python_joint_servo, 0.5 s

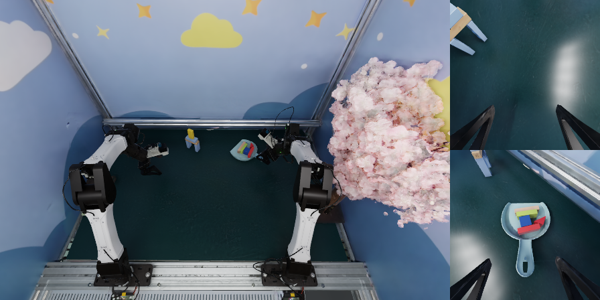R joints -6 125 100 -38 -36 -48, 519 -262 96, 42 55 -73, 77 -63 -3, 95. L joints 4 125 105 -67 32 82, 436 244 100, 8 -52 -85, -98 -17 1, 95. Camera -87 -57 894, 61 -1 -79, 0 -100 1
right.servo_j([-0.106, 2.180, 1.742, -0.656, -0.629, -0.844])
right.gripper.move(0.095)
left.servo_j([0.068, 2.181, 1.831, -1.162, 0.555, 1.437])
left.gripper.move(0.095)

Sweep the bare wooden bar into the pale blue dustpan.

right.servo_j([-0.118, 2.128, 1.754, -0.704, -0.629, -0.850])
right.gripper.move(0.096)
left.gripper.move(0.096)
